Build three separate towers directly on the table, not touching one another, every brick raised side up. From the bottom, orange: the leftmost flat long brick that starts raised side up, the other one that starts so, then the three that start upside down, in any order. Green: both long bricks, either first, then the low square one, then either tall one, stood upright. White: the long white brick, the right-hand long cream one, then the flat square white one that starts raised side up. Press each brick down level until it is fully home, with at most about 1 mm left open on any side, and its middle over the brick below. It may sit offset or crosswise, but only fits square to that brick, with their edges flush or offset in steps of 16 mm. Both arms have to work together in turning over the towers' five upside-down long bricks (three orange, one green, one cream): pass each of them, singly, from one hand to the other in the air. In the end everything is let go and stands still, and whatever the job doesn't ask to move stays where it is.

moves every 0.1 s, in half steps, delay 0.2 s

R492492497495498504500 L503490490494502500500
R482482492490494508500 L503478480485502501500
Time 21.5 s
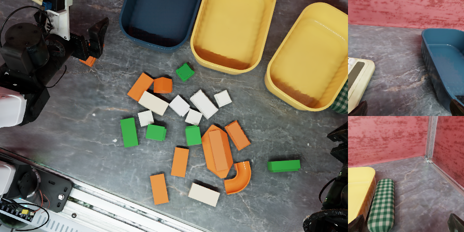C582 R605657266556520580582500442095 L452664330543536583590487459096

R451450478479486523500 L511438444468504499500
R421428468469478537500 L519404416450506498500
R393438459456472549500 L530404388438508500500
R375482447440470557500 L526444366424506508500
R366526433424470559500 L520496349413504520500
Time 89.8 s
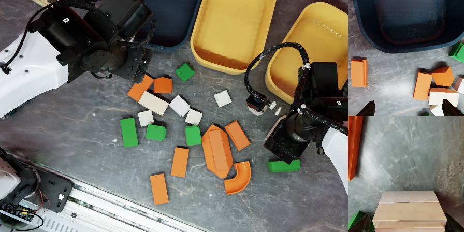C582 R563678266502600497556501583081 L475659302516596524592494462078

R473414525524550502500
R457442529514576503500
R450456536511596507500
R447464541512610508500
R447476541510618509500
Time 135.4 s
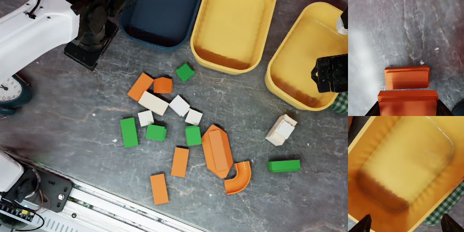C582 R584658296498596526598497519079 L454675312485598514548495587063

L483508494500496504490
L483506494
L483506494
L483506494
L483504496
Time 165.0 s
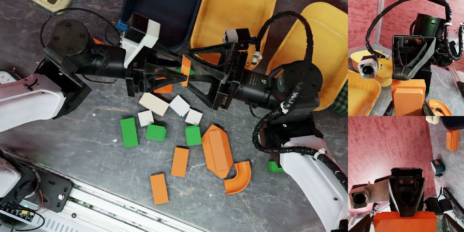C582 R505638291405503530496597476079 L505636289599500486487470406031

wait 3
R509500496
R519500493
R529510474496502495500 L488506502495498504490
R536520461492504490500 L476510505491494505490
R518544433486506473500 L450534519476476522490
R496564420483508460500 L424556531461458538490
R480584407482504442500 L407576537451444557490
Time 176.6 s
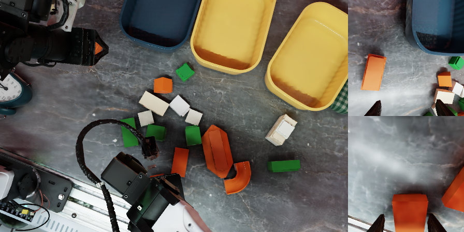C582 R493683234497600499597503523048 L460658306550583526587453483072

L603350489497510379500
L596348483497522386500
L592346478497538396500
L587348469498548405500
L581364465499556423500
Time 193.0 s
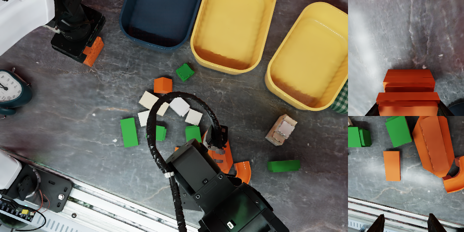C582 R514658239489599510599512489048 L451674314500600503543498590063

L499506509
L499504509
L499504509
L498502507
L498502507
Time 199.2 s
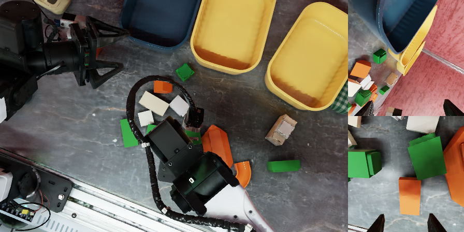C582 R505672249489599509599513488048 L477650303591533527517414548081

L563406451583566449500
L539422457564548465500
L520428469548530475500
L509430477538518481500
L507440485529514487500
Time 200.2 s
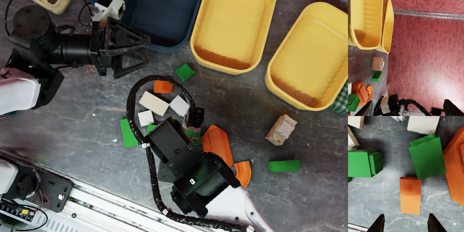C582 R505671249488599510598513488048 L488642300600500500500401512081

L503468492515506494500
L502480493509504496500
L499488498507500497500
L500494500
hold
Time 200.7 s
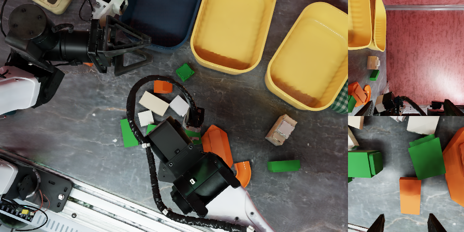C582 R505671249488599510598513488048 L489637298600496495497400504081

hold
hold
L499504503
L499504503
L501504502
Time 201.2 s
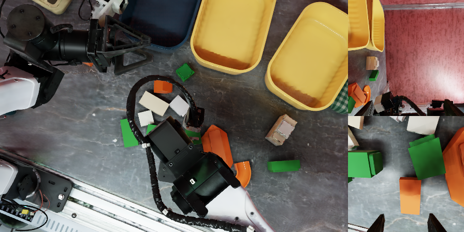C582 R505671249488599510598513488048 L489636298600496495496400502081

L500504500
L500504500
L500504500
R499508498497500497500 L500504500
R499514498 L500504500
R499536498490500491500 L500504500
R499560498484500487500 L500504500
R499574498481500484500 L500504500
R499572498481500484500
R496544501489500489500
R493524503493500494500
R494510502
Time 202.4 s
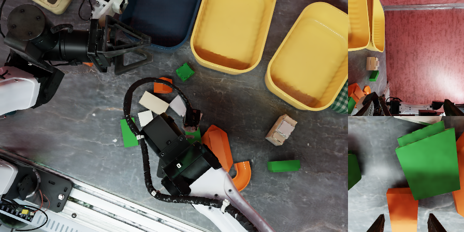C582 R506681248496600501599504487048 L489636298600496495496400502081

R494510500
R497512497
R499512496
R499512496
R499512496
R499512496
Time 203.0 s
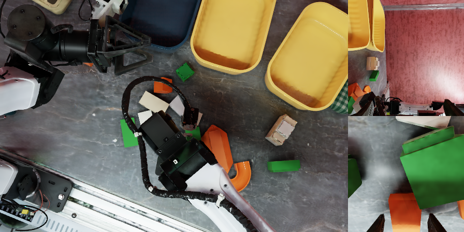C582 R505682249497600501599504487048 L489636298600496495496400502081

R499506496
hold
hold
hold
hold
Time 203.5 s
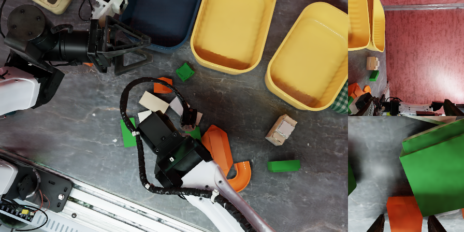C582 R505683248498600499599502487048 L489636298600496495496400503081

hold
R500500500500498500460
R500500500500498500460
R500500500500500500471
R500500500501500502471
R500498500501498502471
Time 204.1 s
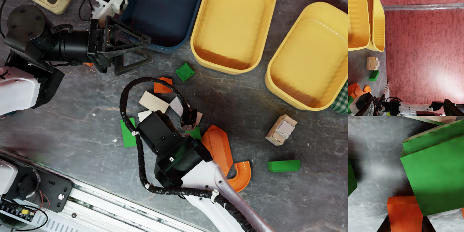C582 R505683248498600499599502487030 L489636298600496495496400503081

R500496500
R497484497506500504490
R496472495507500508490
R496450495514500514490
R497428497520500520490
R493410511526494541490
R488404524532490561490
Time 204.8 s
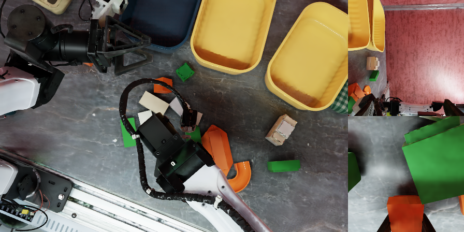C582 R505682248497600500599503488030 L489636298600496495496400503081

R491408538541478579490
R491410550552468592490
R487408556569454592490
R480396561585444590490
R475384563603438581490
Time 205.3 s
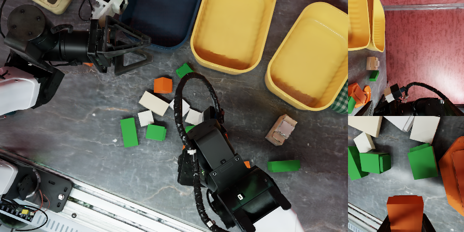C582 R510667250462590519592540496030 L489636298600496495496400503081

R478374562618436573490
R483366556634434560490 L511502479498508501500
R487358550646436552490 L525502458498516501500
R491356544657438537490 L551500414500532500500
R499362537663440524490 L569498384500542500500
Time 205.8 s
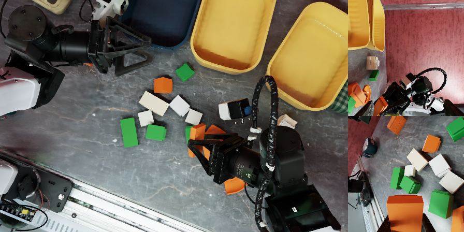C582 R513657261423550540564563544030 L490636297600496494496400503081

R503376525651450514490 L569496382500542500500
R507390512639458505490 L559494396502538499500
R504414499603470500490 L533494440502522499500
R501432491570480499490 L518492474502510499500
R498444490549486499490 L507492497
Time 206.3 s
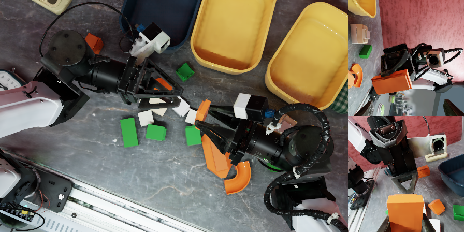C582 R514644271409510540541522588030 L503637275594497467498400505081

R501462491532492499490 L503492503
R503474492523494500490 L502490506
R503478492519496499490 L502490506
R504480494517496500490 L502490506
R504482494515496501490 L502490506
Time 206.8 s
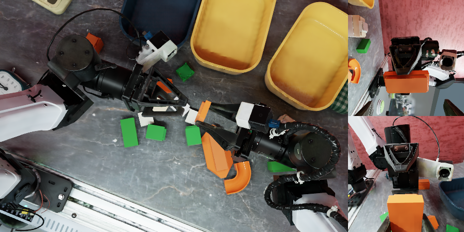C582 R513639271407504536536505593030 L504638272593497465499400505081

R502484495513496499490 L502490506
R500488496508498499490 L501492504
R499494498 L501494502
R500494500
R500494500
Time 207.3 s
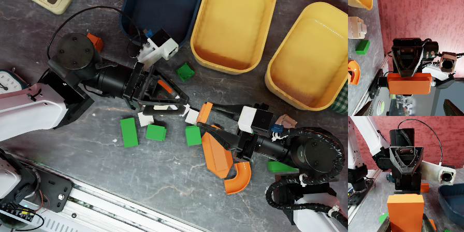C582 R514637270406502535535499594030 L505637273593497465498400504081

R500494500
R500496500
R500496500
hold
hold
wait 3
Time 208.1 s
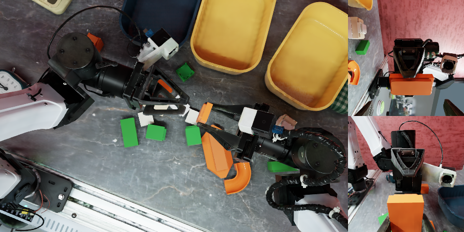C582 R514636270406501535535497594030 L505637273593497465498400504081

hold
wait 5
L499498498
L499496498
L499494498
L501494497499500498500
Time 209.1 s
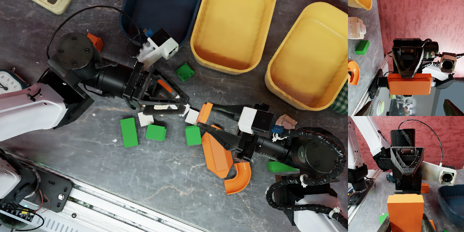C582 R514636270406501535535498594030 L505636273593496465498400504081

L517498494
L533500492497498499500
L546500487
L553506488
L540510493494496502500
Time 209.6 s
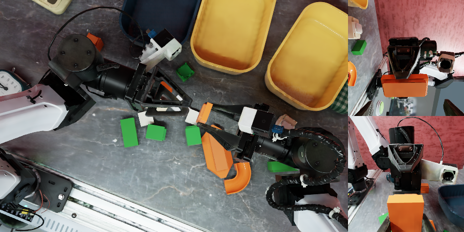C582 R514636270406501535535498594030 L507634271593496463496400503081

L525512499495496504500
L512514504495496504500
L508514505495496504500
L505514502
L505514502
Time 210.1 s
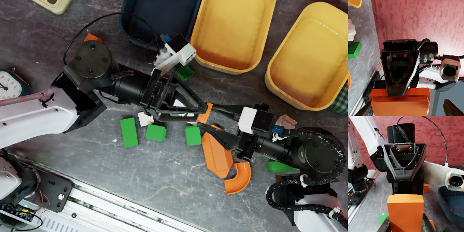C582 R514636270406501535535498594030 L512633269593495463496400503081

L504514500
L504514500
L504512500
L503508501
L500504500
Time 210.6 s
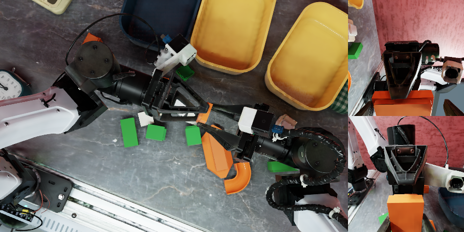C582 R514636270406501535535498594030 L513635269593496465497400503081

hold
hold
L499500498500500500460
L499500498500502500460
L499500498500500500460
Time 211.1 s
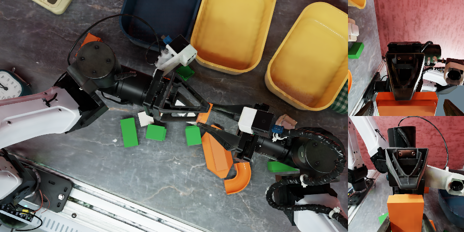C582 R514636270406501535535498594030 L513635269594496465497400505073

L499500498502502499460
R502502499500500500518 L499500498502502499460
R502502499500500500518 L499498498502500499460
R500502500500500500517 L500500500
L500500500
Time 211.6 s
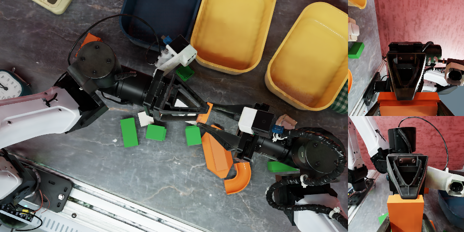C582 R514636270406501535535498594039 L513635269594496465498400505063

hold
hold
hold
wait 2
R509502495
R519502488500498500500
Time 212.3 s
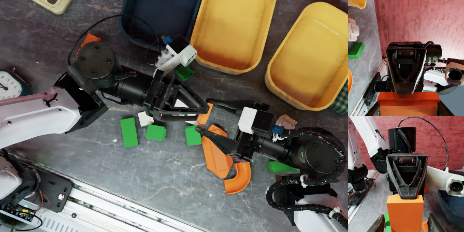C582 R514636270406501535535498594047 L513635269594496465497400504063

R546516480487510499500 L488504507495496504490
R568528470474520499500 L475508514492494507490
R584552462448542494500 L445530536474472527490
R590572460429558486500 L419546558461450543490
R591592457412568478532 L400560574449432562490
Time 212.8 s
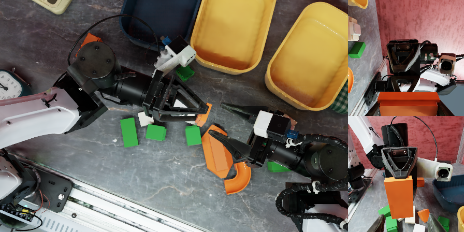C582 R522639268409504542542504590047 L512637270594498466500400506063

R596614455400574467532 L394576581443422575490
R602636448392572458517 L389596579438420585490
R608638442388570448500 L382606577435420593490
R614624435390564437500 L376602575439424598490
R615614426393556432500 L371594570442428601490
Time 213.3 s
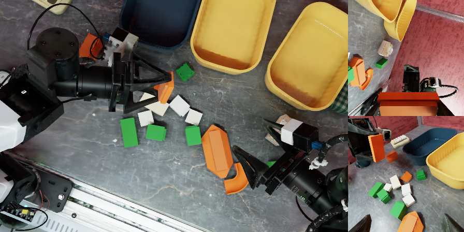C582 R538648261436539566576528558079 L494642284596526505523409535063

R615606420394546425500 L363592563443434605490
R613602414396536422500 L357594556442438607490
R592580422412522433500 L349592549441446610490
R576556435429514443500 L347582543442452612490
R547528454457506465500 L353574536447462603490
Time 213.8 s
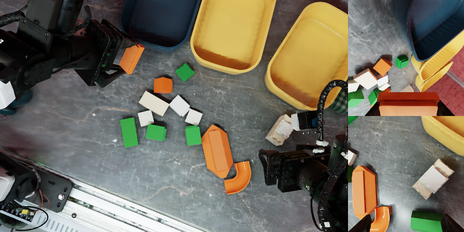C582 R558665254481590539598514515079 L476654303560577524542445572063

R524508474478502481500 L361568527451470596490
R510498481490500491500 L388558510463478567490
R502496489493498494500 L417546501476484543490
R501494491494498496500 L442530488486490525490
R499494492 L459518488490492514490
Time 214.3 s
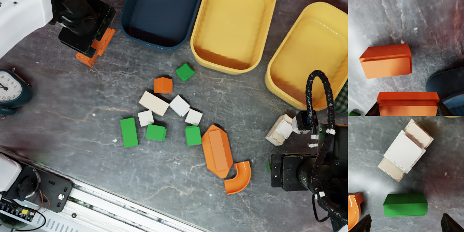C582 R565670250499598520600499510079 L459667316511599509545487588063

R499494492 L468514482490494512490
R499496492 L471514481489494511490
R500496494 L473514478489494511490
R498498494 L473514478487494511490
L473514478487494511490
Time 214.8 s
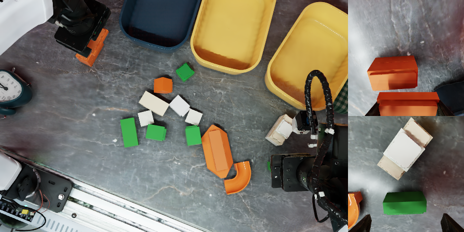C582 R565670249500598519599498510079 L456669316506599508544490589063

L473514480489494511490
L473514480489494511490
L476512481488494509490
L481508484489496506490
L489504487493498505490
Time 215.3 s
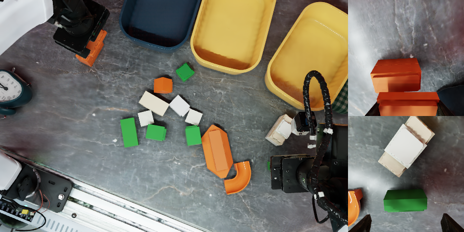C582 R564669248500598517599498511079 L454669316504600507543492590063

L495500493
hold
hold
hold
hold
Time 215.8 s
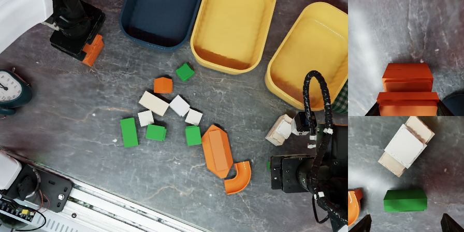C582 R564669248500598517599498511079 L452670314501600503542497590063

L499500503
L495500504502498499490
L491502505
L488504507500498500490
L490504508
L497506508
L500508506
L500510506
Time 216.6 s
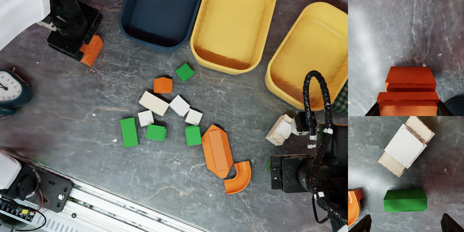C582 R564669248500598517599498511079 L450671314501600502541498591063

L501508508
L502506510
L502504510
L502502510
L503502507
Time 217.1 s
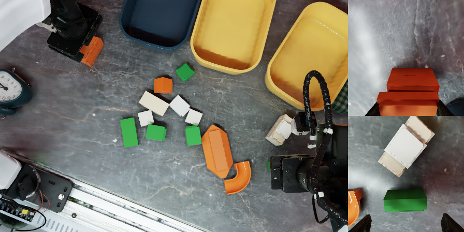C582 R564669248500598517599498511079 L450672313500600501541499591063

L502502506
hold
hold
hold
hold
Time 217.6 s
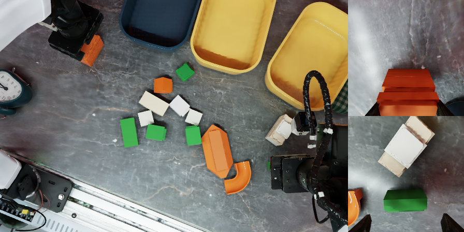C582 R564669248500598517599498511079 L450672314501600503541497591063

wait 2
L498498501
hold
L498500501
L498502501
L498504501
L500508500
L500510500
L499512498
L499514498
L499520496
L497528493496500501490
L497528493
L496530491
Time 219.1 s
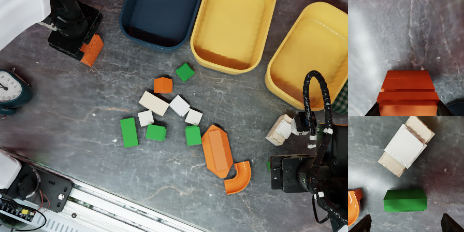C582 R564669248500598517599498511079 L450673315501600503541497591063

L496528491
L496528489497498503490
L496528489
L496528489498498505490
L496528491495500504490
L497522493493500503490
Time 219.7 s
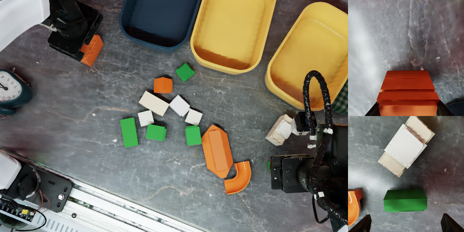C582 R564669248500598517599498511079 L450673315502600504541496591063

L495520493490498502490
L497520493489498498490
L498516494491498499490
L499510496494500500490
L499506496496500501490
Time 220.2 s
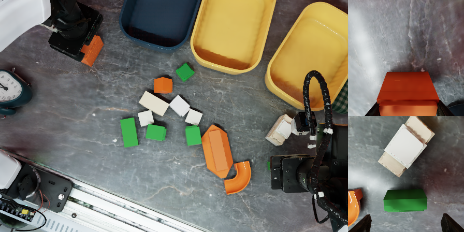C582 R564669248500598517599498511079 L450674315502600504541496591063

L499500498498500501490
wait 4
R500506500 L499500498498500501520
R500512500498500501500 L499498498498500501520
R499536498488498502500 L499496498498500501518
R498558494477498502500 L501488502
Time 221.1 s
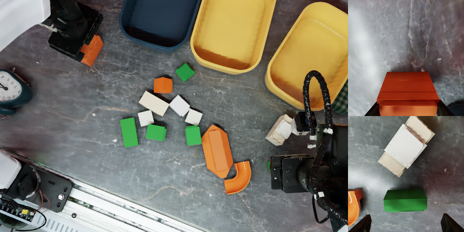C582 R564669248500598517599498511079 L450674315502600503541497591072

R498570494471498502500 L502474506507500497500
R500564494471498502500 L504464509511500496500
R499538503484498502500 L512436508522504491500
R499516509494498500500 L520408507534508487500
R498500511 L560390494551530483500
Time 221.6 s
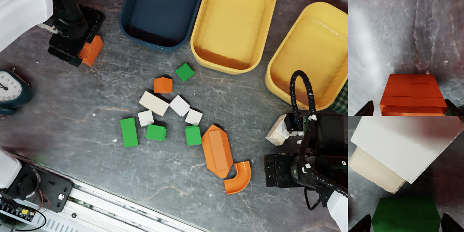C582 R564681246500600500599500511079 L450675314501600501541499591081

R500498511 L595392481559552480500
R499498509 L638404463565574480500
R498498507 L659408461569584478500
R498500507 L666406463574586476500
R500500504 L671398465577586473500
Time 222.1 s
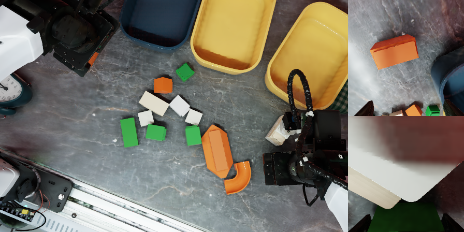C582 R564682247499600499599501511079 L463660307513596524563473573081

L671392465580584468500
L675386464580584463500
L676380461580582457468
L681372457580580452468
L659376461572568453482
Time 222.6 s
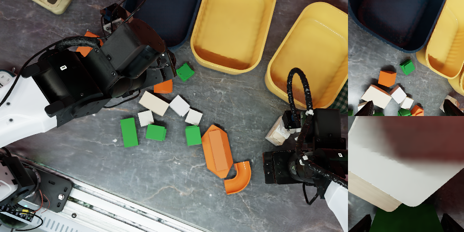C582 R564682248499600499599501511079 L491650296540582541584449519081

L638382465564558454500
L593414480545538466500
L557440487529524476500
L533450492519514482500
L525454493514510482500
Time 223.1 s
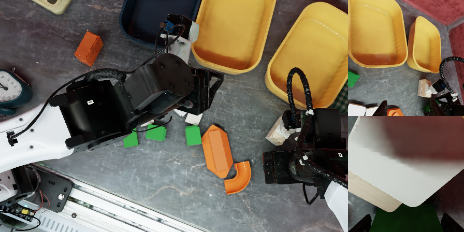C582 R564682248499600499599501512079 L517639288570558542571439465050

L522456491511510483500
L522458491511508483500
L520458490508508482500
L520458490508508482500
L518460491507506485500
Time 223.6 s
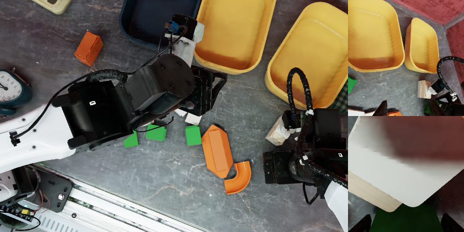C582 R564682248499600499599501512079 L518638288572556542570440461050

L514464492506506487500
L509470495505504490500
L504476499503502492500
L500482500
L500492500
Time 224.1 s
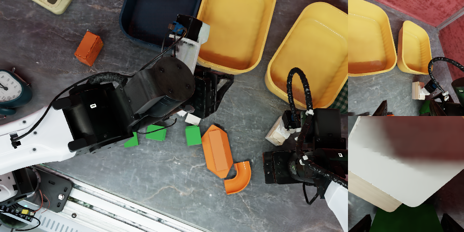C582 R564682248499600499599501512079 L520634287576550541565437457050

hold
hold
hold
R500500500500500500460
R500500500500500500460
